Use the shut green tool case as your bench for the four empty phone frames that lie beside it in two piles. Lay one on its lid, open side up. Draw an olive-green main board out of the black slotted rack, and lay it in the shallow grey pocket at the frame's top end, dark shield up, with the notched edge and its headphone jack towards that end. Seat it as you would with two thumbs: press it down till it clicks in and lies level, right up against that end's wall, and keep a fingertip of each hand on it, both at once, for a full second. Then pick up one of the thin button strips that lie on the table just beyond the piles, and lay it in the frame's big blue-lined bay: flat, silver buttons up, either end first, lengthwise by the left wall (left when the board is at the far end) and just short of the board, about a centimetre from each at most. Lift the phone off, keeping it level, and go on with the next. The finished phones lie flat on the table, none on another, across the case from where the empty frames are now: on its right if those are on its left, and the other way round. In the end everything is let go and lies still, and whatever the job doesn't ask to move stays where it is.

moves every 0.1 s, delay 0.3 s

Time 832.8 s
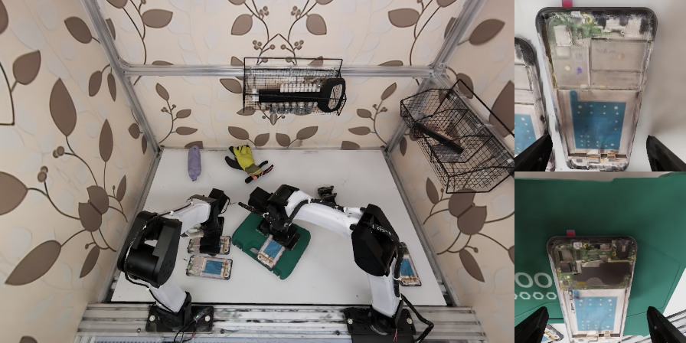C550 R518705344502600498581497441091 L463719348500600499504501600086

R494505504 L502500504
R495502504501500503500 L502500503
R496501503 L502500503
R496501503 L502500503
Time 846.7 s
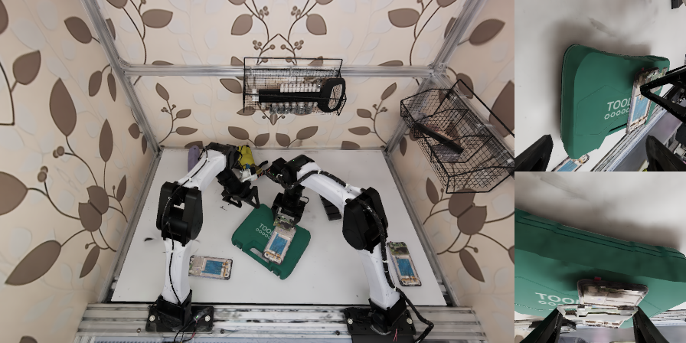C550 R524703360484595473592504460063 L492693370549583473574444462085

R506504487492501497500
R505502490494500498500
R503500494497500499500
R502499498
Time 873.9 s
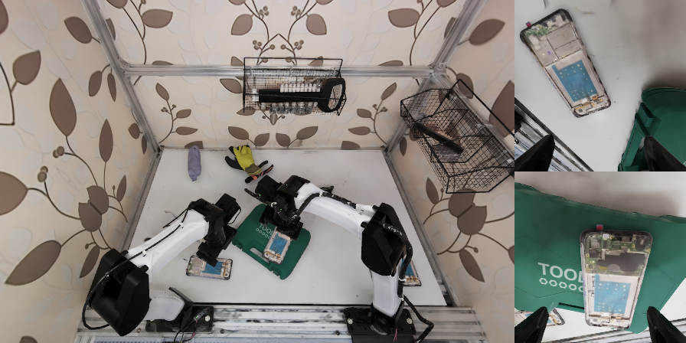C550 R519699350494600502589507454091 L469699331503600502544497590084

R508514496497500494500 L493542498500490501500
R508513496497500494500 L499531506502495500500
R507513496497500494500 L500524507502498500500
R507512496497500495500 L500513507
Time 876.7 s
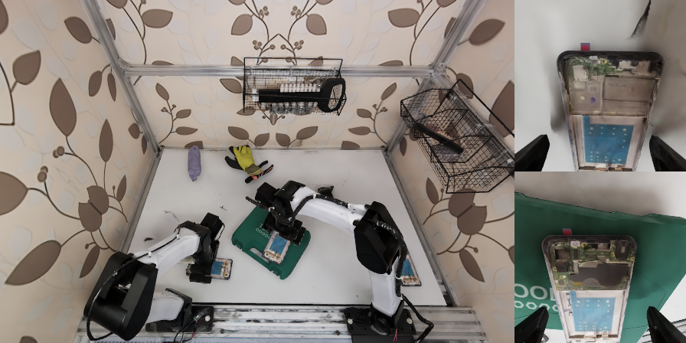C550 R523706347502600497588497453091 L459719325500600498511502599091

R495504504 L503500506
R495503504 L503500506
R496502503 L502500506
R496502503 L502500505
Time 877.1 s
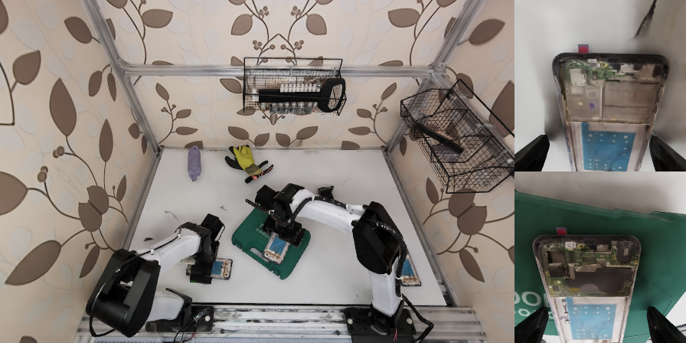C550 R522708347502600498588497453091 L459721326500600498510502599091

R496502503 L502500503
R497502502 L501499502
R498502502
R499502501
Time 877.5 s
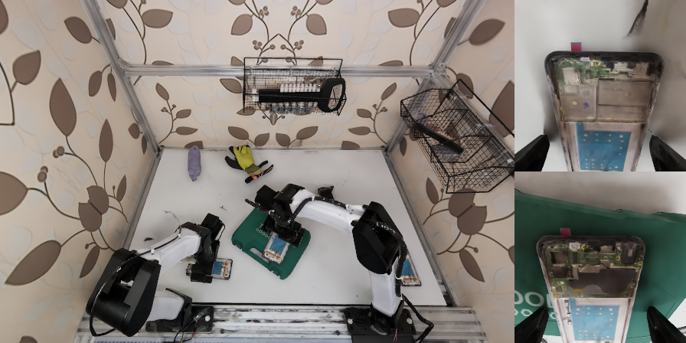C550 R522708347501600499588498453091 L459721327501600499510500599091

hold
hold
hold
R500502500
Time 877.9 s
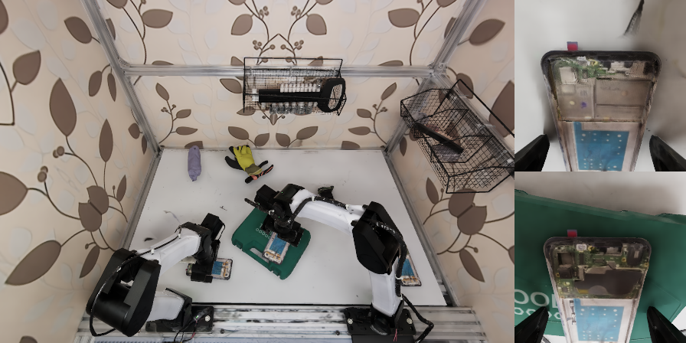C550 R521708348500600499588500453091 L459721327501600500511500599091

R500503500
R500502500
hold
R500500500500501500495 L500500500500500500495
R501500499500501500495 L500500500500500500495
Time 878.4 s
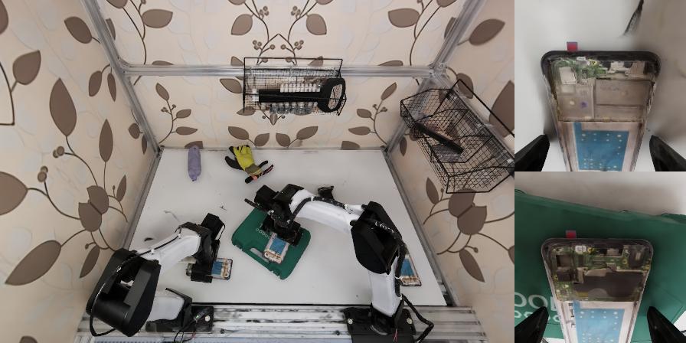C550 R521709348500600499588499453091 L459721327501600500511500599091

R501500499500501500490 L500499500500500500490
R501500499500500500490 L500500500500500500490
R501499499500500500490 L500500500500500500490
R501499499500500499490 L500499500500500500490
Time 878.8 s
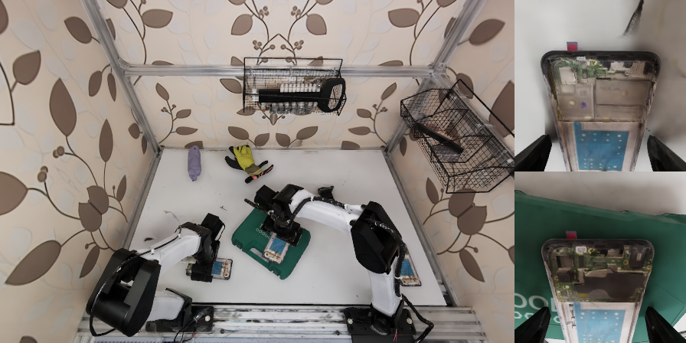C550 R521709348500600499588499453085 L459721327501600500511500599086

R501499499500500499490 L500500500500500500490
R501499499500500499490 L500500500500500500490
R501499499499500499495 L500500500500500500495
R501499499499500499495 L500499500500500500495
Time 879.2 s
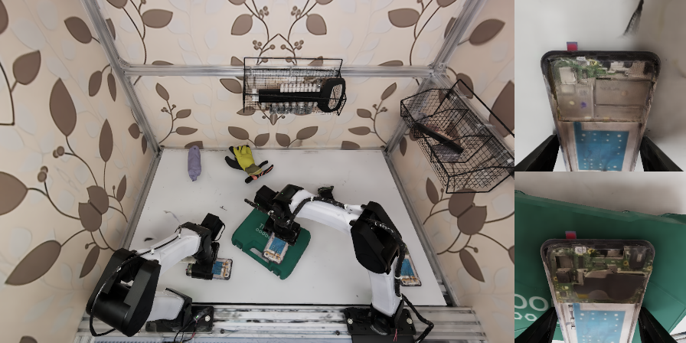C550 R521709348500600499588500453073 L459721327501600500511500599073

R502488499499500499495 L500491500500500500495
R502476499500500500505 L500483500500500500505
R519472496500496500500 L501458501
R535471495501492501500 L500437500
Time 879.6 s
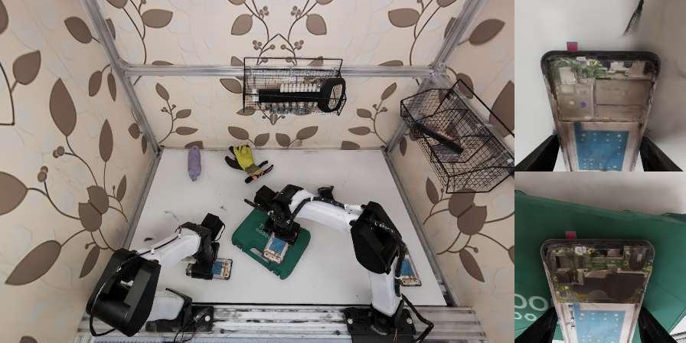C550 R521709348500600499588499452073 L459721327501600500511500599073

R559475489501486502500 L512436501500511500500
R574478488502483503500 L523448497497523501500
R580484489503480503500 L535475494494536504500
R576488490503477504500 L540493497493543504500
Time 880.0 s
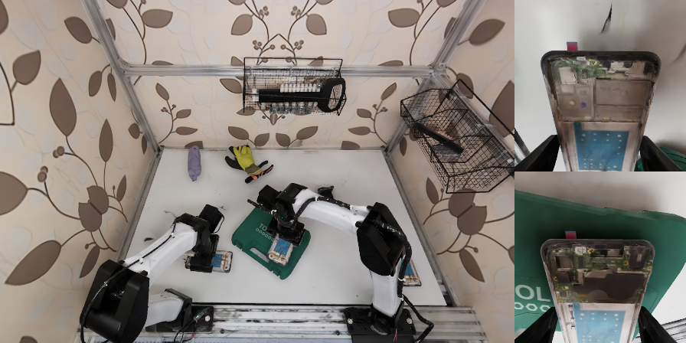C550 R527705345503600497590496456073 L461707331502600505512495599073

R571498492504475504500 L544502503495546503500
R569507493505475505500 L547503509497548501500
R565522494505475504500 L551500513499549499500
R561532496505475504500 L553500515500550498500
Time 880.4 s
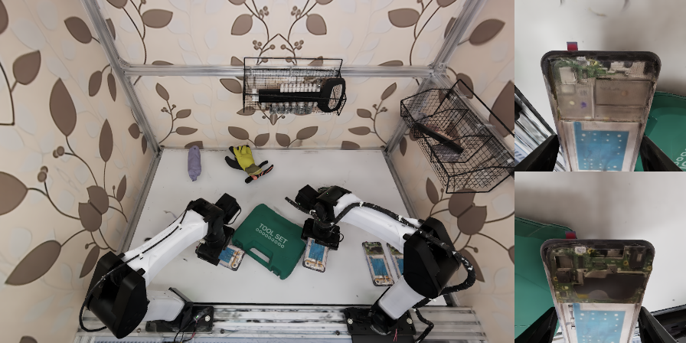C550 R554702338504600495595495468073 L473697331501600501546499589073

R549535501506476504500 L554500515501551498500
R539533506508478504500 L554501515500551497500
R520522513510482504500 L554501515500552498500
R507515517511486504500 L554502515500552498500
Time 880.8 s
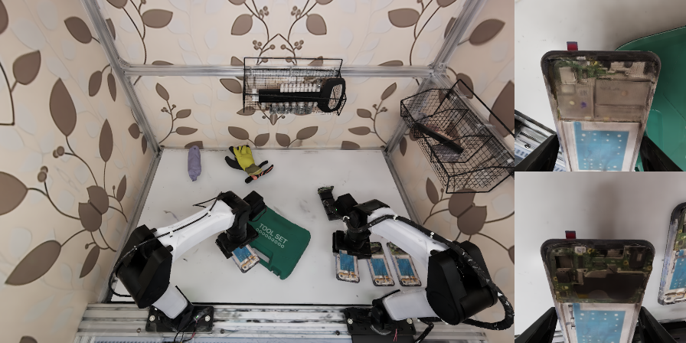C550 R578711332503600491598496483073 L487698334499600498582502557073

R499510519510490503500 L553502513499553499500
R498510516508494503500 L552502511499553499500
R498507512506496502500 L545508509499548500500
R498504510505497502500 L538513507498543500500
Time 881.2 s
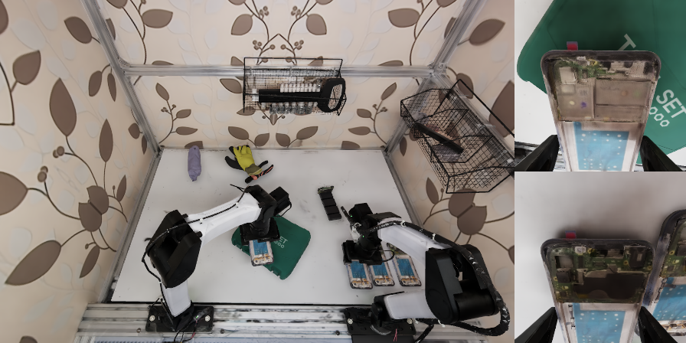C550 R586719330502600493600498495073 L504698339500600500600500509073

R498501509505498502514 L522519502498529501500
R499500509504498502509 L511522499498518500500
R499500507504498502500 L505521497499509499500
R499500506503498502500 L505522498499505498500
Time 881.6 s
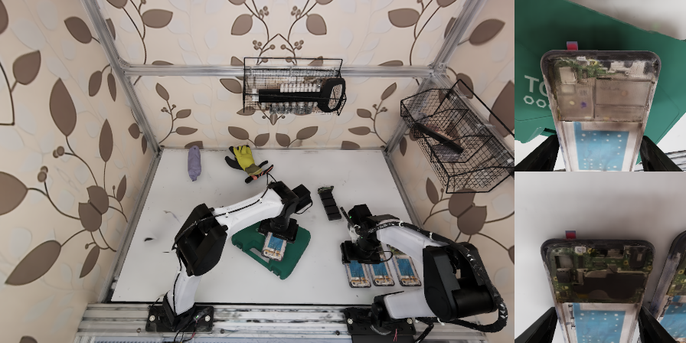C550 R586722332501600496600499499075 L517700343499600500594501465073

R499487505503499502500 L505517498499503498500
R499473504 L507512499
R497463515508499501500 L506510499499501498514
R494458527513499501500 L505509498499501499512
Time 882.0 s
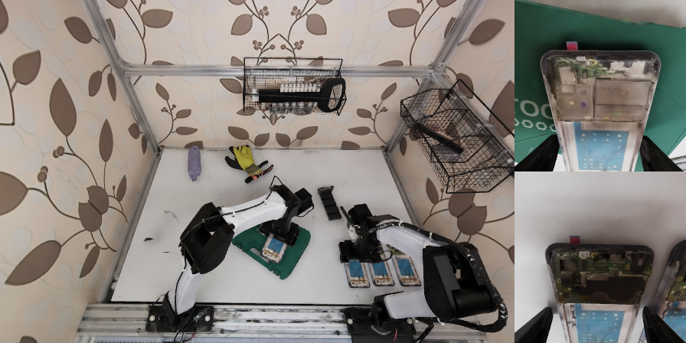C550 R586722333501600498600499500082 L517705343498600499589501455073

R492469539520498501500 L504509497499500499508
R491480547524497501500 L504509497
R490487555529496501500 L504496497
R488487564533496501500 L503481497
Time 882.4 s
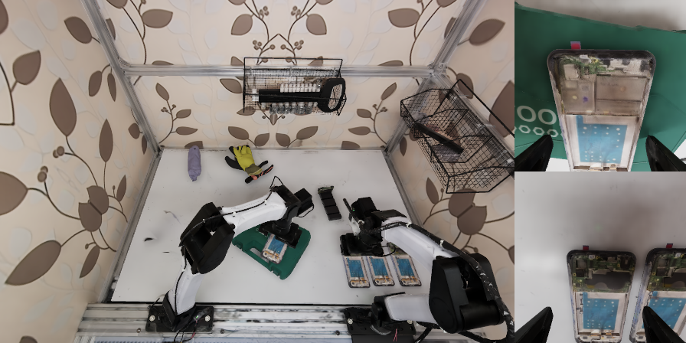C550 R585713338500600506600500501082 L518705343499600500589501455085

R488487567536496501500 L495466506497500496500
R487484571537495502500 L487456515495500491500
R487483573538495503500 L471464527491500483500
R486482575539495503500 L456470538488500477500
